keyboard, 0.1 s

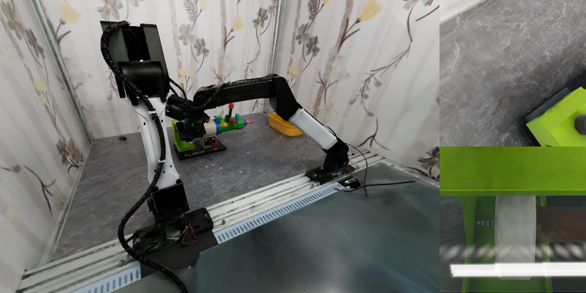R -132 321 673, -30 70 65, 91 0 42, 37. L -266 171 727, 19 71 68, 98 -7 -20, 35. Camera 430, 0 48 88, 100 0 0

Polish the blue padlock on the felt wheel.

R> a1 w2 x37
